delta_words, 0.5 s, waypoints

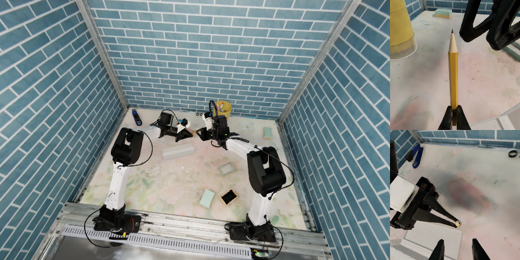R 39 722 582, -60 54 59, 80 36 48, 31. L -14 786 604, 94 35 3, 4 -3 -100, 6. Camera 861, 1 77 64, 100 -2 0

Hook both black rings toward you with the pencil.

R left 22 down 23 away 23 tipaway 0 close 1 L up 1 away 1 tipaway 0 close 6
